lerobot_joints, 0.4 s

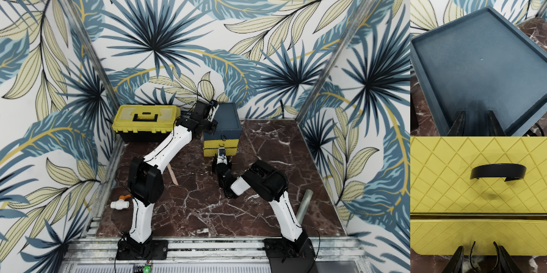R joints 43 131 54 61 41 10, 440 -38 39, 98 5 -22, 5 -100 1, 38. L joints -30 117 113 -36 -1 0, 498 12 236, 64 -39 -66, -52 -86 0, 26. Camera -105 59 902, 62 -2 -78, -1 -100 1
{"right_j1.pos": 43.1, "right_j2.pos": 131.3, "right_j3.pos": 54.0, "right_j4.pos": 60.8, "right_j5.pos": 40.5, "right_j6.pos": 10.1, "right_grip.pos": 41, "left_j1.pos": -30.5, "left_j2.pos": 117.1, "left_j3.pos": 112.7, "left_j4.pos": -35.9, "left_j5.pos": -0.5, "left_j6.pos": 0.0, "left_grip.pos": 28}

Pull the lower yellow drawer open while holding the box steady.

{"right_j1.pos": 42.8, "right_j2.pos": 131.4, "right_j3.pos": 54.1, "right_j4.pos": 60.7, "right_j5.pos": 40.6, "right_j6.pos": 10.5, "right_grip.pos": 40, "left_j1.pos": -30.6, "left_j2.pos": 117.4, "left_j3.pos": 112.4, "left_j4.pos": -36.1, "left_j5.pos": -0.9, "left_j6.pos": -0.4, "left_grip.pos": 29}
